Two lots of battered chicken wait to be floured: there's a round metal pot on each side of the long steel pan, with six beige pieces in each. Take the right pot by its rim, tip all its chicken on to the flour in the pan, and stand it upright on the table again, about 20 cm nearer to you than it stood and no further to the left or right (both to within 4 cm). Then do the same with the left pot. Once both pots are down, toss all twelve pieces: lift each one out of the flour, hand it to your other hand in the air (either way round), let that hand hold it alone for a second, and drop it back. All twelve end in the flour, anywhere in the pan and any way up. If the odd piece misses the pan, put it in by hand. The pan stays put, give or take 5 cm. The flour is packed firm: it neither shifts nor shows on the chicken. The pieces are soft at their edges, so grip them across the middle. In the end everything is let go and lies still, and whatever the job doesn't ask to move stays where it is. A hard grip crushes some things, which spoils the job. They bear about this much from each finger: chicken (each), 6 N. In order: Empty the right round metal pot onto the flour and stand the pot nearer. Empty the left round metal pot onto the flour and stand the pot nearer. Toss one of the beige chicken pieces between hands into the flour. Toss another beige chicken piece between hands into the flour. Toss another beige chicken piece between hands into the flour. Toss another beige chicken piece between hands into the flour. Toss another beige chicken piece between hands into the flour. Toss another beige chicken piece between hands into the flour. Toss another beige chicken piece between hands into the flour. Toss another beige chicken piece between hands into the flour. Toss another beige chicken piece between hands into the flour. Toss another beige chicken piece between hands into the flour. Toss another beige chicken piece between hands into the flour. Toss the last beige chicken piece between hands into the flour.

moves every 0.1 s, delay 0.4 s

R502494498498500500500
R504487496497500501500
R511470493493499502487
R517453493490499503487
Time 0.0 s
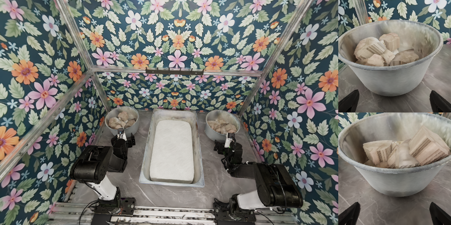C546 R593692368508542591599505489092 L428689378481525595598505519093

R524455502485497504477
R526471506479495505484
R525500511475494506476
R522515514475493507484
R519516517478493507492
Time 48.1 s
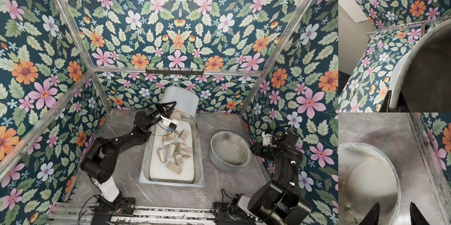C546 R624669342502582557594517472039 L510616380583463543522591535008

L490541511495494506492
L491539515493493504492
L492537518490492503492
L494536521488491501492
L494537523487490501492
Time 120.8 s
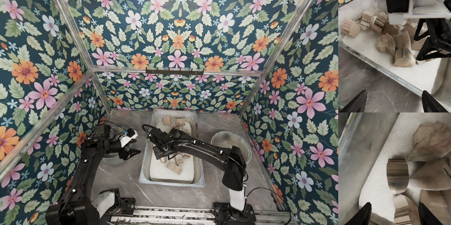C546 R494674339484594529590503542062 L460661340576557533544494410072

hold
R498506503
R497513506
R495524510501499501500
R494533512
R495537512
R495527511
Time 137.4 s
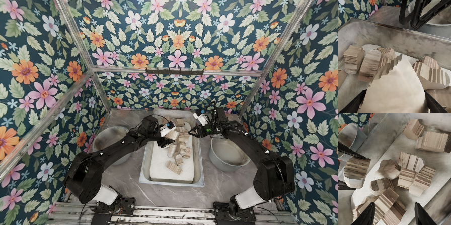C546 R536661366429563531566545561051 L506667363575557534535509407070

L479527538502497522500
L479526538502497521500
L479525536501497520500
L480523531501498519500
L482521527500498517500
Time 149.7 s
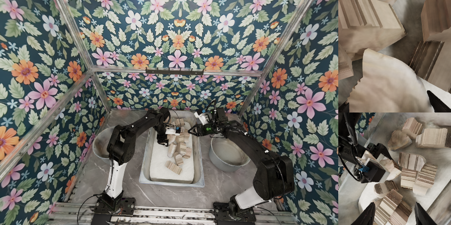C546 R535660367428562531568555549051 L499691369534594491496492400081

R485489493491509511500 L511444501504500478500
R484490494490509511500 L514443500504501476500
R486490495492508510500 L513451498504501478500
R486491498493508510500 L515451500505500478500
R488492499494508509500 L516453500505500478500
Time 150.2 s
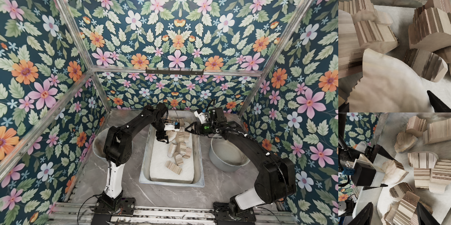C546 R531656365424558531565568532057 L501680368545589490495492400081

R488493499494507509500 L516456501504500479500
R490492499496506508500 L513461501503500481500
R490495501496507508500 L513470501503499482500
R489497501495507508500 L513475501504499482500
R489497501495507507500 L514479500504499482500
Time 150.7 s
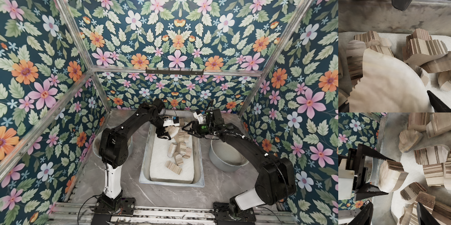C546 R526656365422554532560578515057 L505669368561579490493493400081

R491496502497506506500 L512479501504500485500
R494498502499505504500 L510481502505500487500
R495500502499505503500 L508483502505500489500
R495501502499504503500 L506488500504500490500
R496500502500503502500 L505486499504500491500
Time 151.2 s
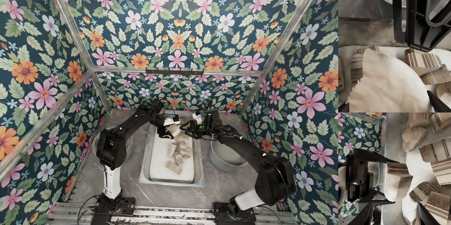C546 R523655365420550533554584504057 L508667368571570490494493400081

R497501502501502501500 L505483499504501491500
R498502501 L504479500504501492500
R498502501 L503478499504501492500
R498502501 L503478499504501493500
R498502501 L503479499504500493500
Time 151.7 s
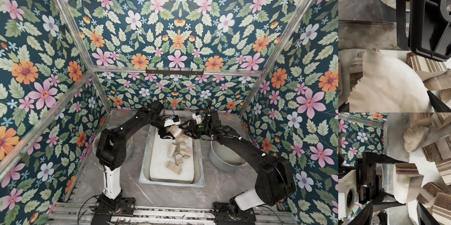C546 R521655366419548535550586498057 L510669368574567491494493400081

R499502500 L502481499504500494500
L501488500502500495500
L500496501
L499503501
L499506501
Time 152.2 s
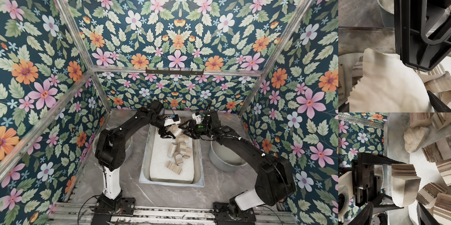C546 R521655366419548535550586498057 L511666368577564492493496400081

L499506500
L500504500
L500504500
L500503501
L500503501
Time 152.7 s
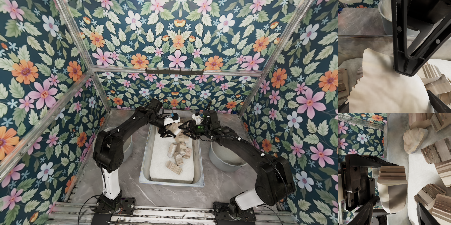C546 R521656366420548536551586498057 L511663368579561493493498400081

L500503501
L500503501
L500503501
L500503501
L500502501
L500502501
L500502501
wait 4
R495503502498500501500
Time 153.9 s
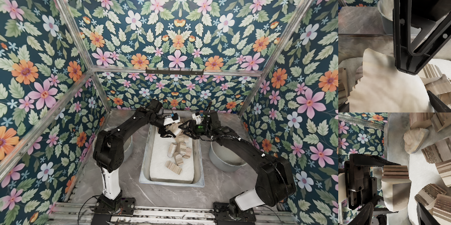C546 R521655366420547536550586499057 L511664368579561493493497400081

R491505504497500503500
R485509507496500503500
R481513510496500503500
R480517512496500502500
R484513512497500502500
R487507513
R489503513
R488502513
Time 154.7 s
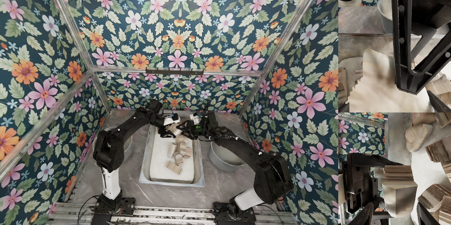C546 R518656366419547535549587497057 L511664368579561492493497400081

R488502513
R489501514
R490500514502502501500
R491500513502502501500
R493499512502502501484
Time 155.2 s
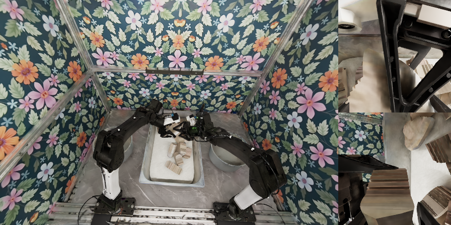C546 R513661367418547532548588494057 L511664368579561493493497400081

R494499512502502501484
R496499512502502501491
R496499511
R496500510
R497501510
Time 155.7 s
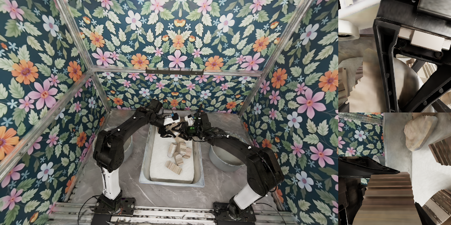C546 R511662368418547532548588495050 L511664368579561493493497400081

R497500508500501500494
R498499506500501500494
R500499503
L501500498
L501500498
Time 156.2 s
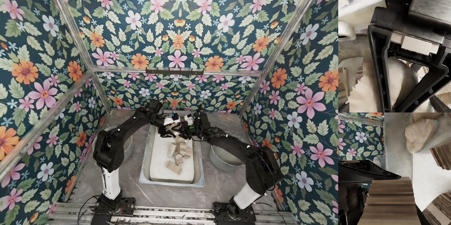C546 R510662369418546533547588495040 L511664368579561493493497400081

L501500498
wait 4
L500501499500500500511
L500501499500500500511
L500501499500500500507
hold
hold
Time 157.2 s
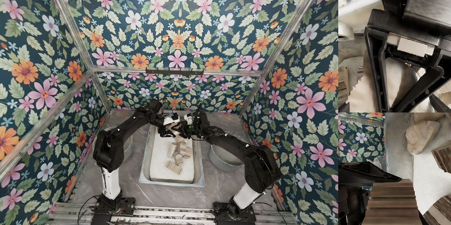C546 R510662370418546534547588495038 L511663369579561493494497400083

hold
hold
hold
L496496499
L492493500
L481484498501501501500
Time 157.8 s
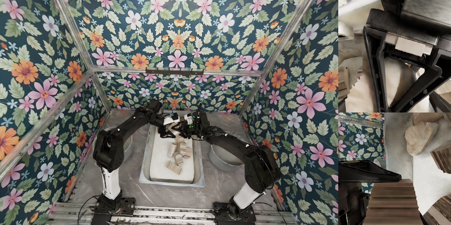C546 R510662371418546534547588494038 L511664369579561494494498400091

L470475496
L465472485506505502500
L466473472510509503500
L477479468509510503500
L483494461509511505464
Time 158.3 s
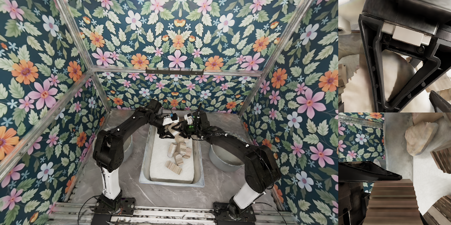C546 R510662371418546534547588494038 L508664368578562493494496400091

L487508459509511507464
L487516456510512509481
R499500499 L491516457513512509500
R499501499 L493515458515512509500
R498501500 L494517460515512509500
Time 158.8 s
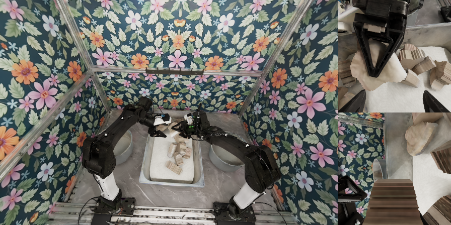C546 R510662371418546534548588494037 L497656361576565494486507401066

R494508501498500497500 L497519464516512509500
R489514502497500494500 L499522466516511509500
R484519502496500492500 L500524468516511509500
R479527503494501488500 L502524473516510509500
R477533505492502484500 L504524480516509508500
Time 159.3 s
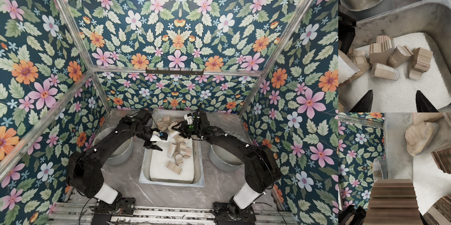C546 R510662371418546534548588494037 L494663342569572491470517406056

R477536506492503483500 L506523485515507508500
R478539505491503482500 L504517494512504506500
R483539503491503482500 L503510501509502504500
R486536503492504483500 L502505506508500503500
R490531502493504484500 L501504504506500502500
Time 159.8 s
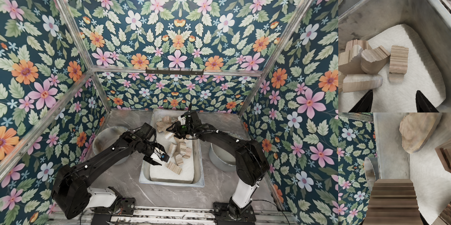C546 R501669372422556528556582490037 L495673327561579492453528416056

R494526501494504486500 L500503502504500502500
R496522501495503488500 L499501502503500502500
R498520501495503490500 L499500502503500502500
R499518500496503491500 L499500502503500502500
R499518499496503492500
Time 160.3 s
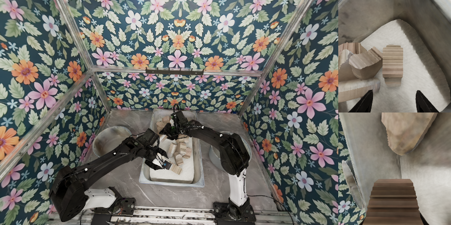C546 R491680374433571522569571483037 L496677325558581496449533420056

R498516499496503492500
R498515500496503493500
R497515500497503493500
R500514499497503494500
R502512498497503494500
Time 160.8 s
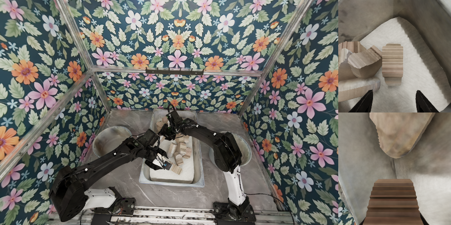C546 R489685374439577519574564481037 L496678325557582497449533421056

R503509499498503495500
R503507500498503496500
R503507500499503497500
R503508500499503497500
R502508499499503497500
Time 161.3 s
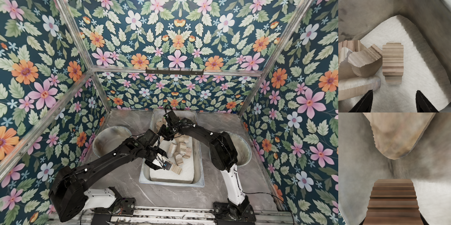C546 R487687374441579517576561479037 L496678326557582498449534421056

R502507498499502497500
R502506498
R502503499
hold
hold
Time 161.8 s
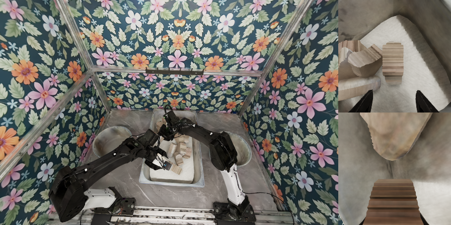C546 R487688375443580518577560478037 L496678326557582498449534421056

hold
R499502500499500500500
R497504500499500499500
R497503501499500499516
R497501501499500499516
R497497501500500500510
R498497500
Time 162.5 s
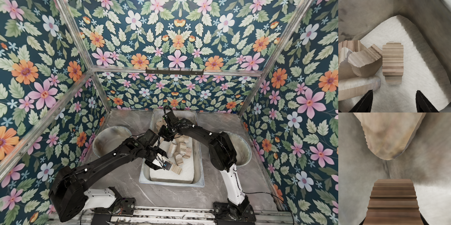C546 R488689374445581518578558476037 L496678326557582498449534421056

hold
hold
hold
hold
R503494499
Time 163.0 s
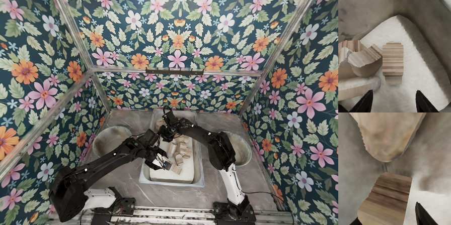C546 R487690375445582517578558476053 L496678326557582498449534421056

R506488499
R513476496502498500500
R519464493503497501500
R519458492505496502500
R525452487508494503500
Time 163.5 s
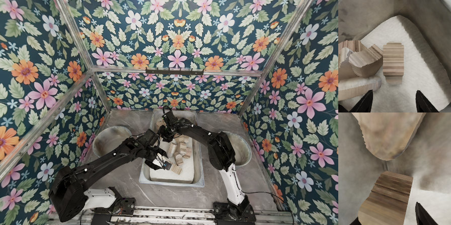C546 R487689374445582517578557476053 L496678326557582499449534421056

R531455482509492503500
R535461476509490502500
R525471483507492502500
R524475481508491503500
R527478477509489503500
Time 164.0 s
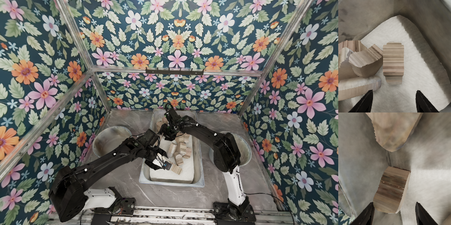C546 R492681371445582518579557480053 L496678326557582499449534421056

R533478470509488503500
R524474480510490505500
R523473480511490506500
R525478476511489505500
R531482470511488505500
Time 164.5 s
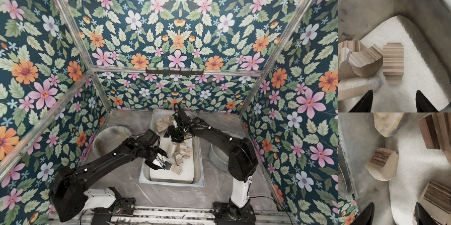C546 R503674362445582518582557490053 L496678326557582499449534421056

R523481478510490505500
R522480478511489506500
R523483476511488505500
R530487469510487504500
R523486475509489504500
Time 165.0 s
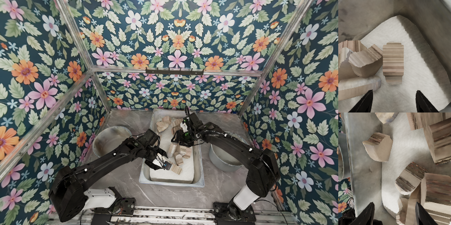C546 R514668352442579520581558503053 L496678326557582499449534421056

R521487475509490504500
R519492476507490504500
R521496475506491503500
R518494478505491503500
R514494480505492503500
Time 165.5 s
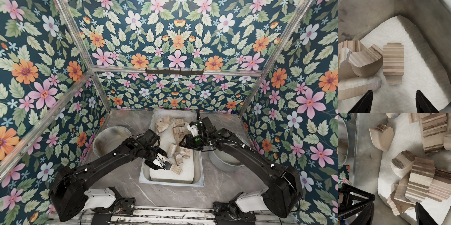C546 R523663344438575523579559518053 L496678326557582499449534421056

R511496482504492503500
R510499484503493502500
R509498485503494502500
R508498486503495503500
R508498486502495503500
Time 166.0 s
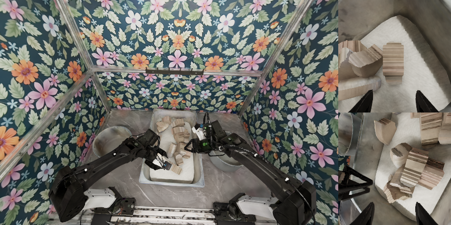C546 R529661338436573523576559527053 L496678326557582498449534421056

R508498486502495503500
R505498488502495503500
R503499489501496503500
R502499491501496503500
R502499493501497502500
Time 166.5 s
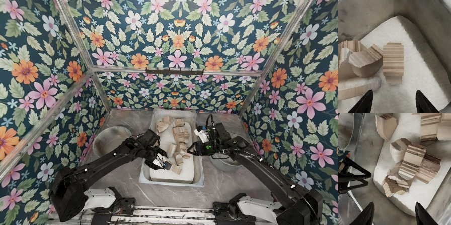C546 R532660335435573523575558531053 L496678326557582498449534421056

R502499493501497502500
R501499493501498502500
R501499494501498502500
R500499497
hold
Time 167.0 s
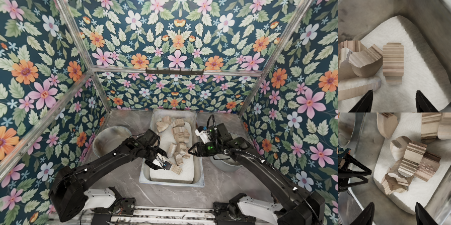C546 R533660334434572522575558533053 L496678326557582498449534421056

hold
hold
hold
L503504501498501497500
L506509502497502495500
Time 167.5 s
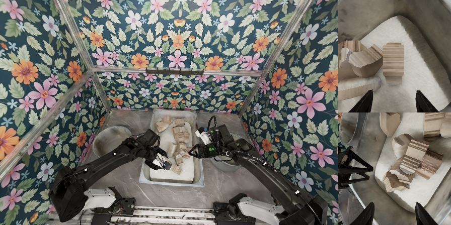C546 R534660332433571521573559535053 L496678326557582498449534421056

L508513503495502493500
L508520503494503493500
L507524502495501496500
L508523501497501498500
L512523500
L514525500
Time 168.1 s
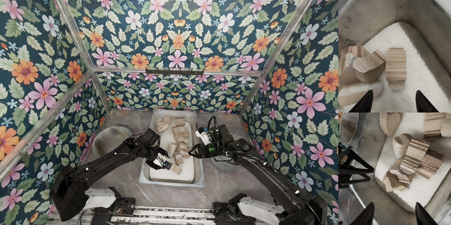C546 R534660332433571521573559535053 L498678326561579495448535422056

L514527499
L510524500498498501500
L507521502498497501500
L505519502499497501500
L504520502499497502500
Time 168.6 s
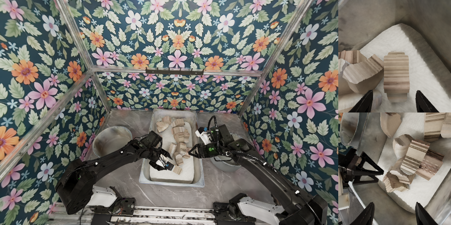C546 R533660332433571521573559536053 L502684326564577492447535423056

L503521501498497503500
L503521501498497503500
L502520501499497503500
L501520501499497504500
L498518501499496504500
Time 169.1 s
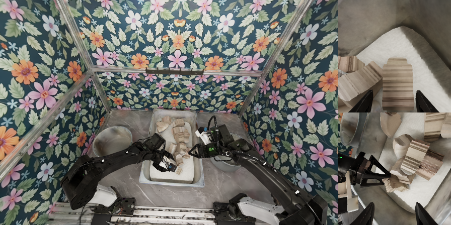C546 R533660332433571521573559536053 L506687326565575491448536423056

L497517502499496504500
L495515502499496504500
L495515501499497504500
L495515500499497504500
L495515500499497504500
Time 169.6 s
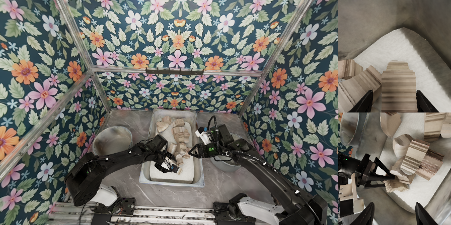C546 R533660332433571521573559535053 L508689325565575491448536423056

L495513500499498503500
L497508501
L499503502
hold
hold
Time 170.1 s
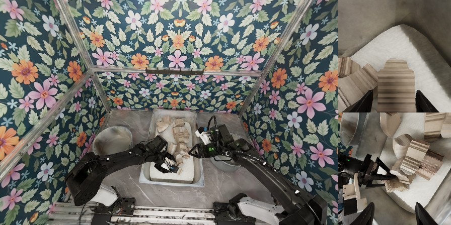C546 R533660332433571521573559535053 L508691325564576492448535422056

hold
hold
L500500500
L501499501
hold
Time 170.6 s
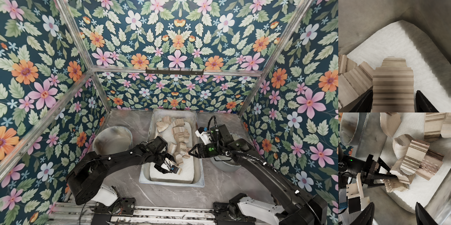C546 R533660332433571521573559535053 L507693326563577492449534421056

hold
L501498501500500500485
L501497501500500500485
L501497501500500500492
L501497501
L501497501
L501498501
L501498501500500500494
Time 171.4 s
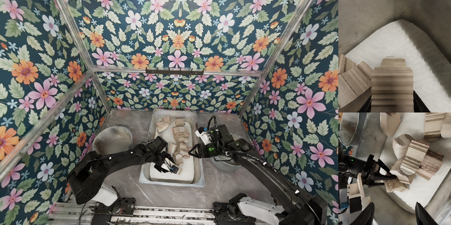C546 R533660332433571521573559535053 L507693326563577492448534421042

L500499500500500500494
hold
hold
hold
hold
